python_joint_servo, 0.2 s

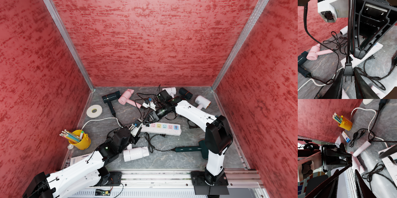R joints 35 111 91 -47 -59 2, 267 60 204, -32 81 -49, 56 -25 -79, 36. L joints -46 51 24 1 -13 5, 246 104 176, 77 -47 -43, -58 -79 -18, 26. Camera -90 44 877, 62 0 -78, 0 -100 0
right.servo_j([0.609, 1.931, 1.595, -0.824, -1.032, 0.036])
right.gripper.move(0.036)
left.servo_j([-0.798, 0.897, 0.423, 0.025, -0.227, 0.083])
left.gripper.move(0.026)

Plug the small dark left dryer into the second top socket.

right.servo_j([0.628, 1.962, 1.603, -0.769, -1.010, 0.080])
right.gripper.move(0.042)
left.servo_j([-0.798, 0.897, 0.421, 0.023, -0.225, 0.083])
left.gripper.move(0.001)
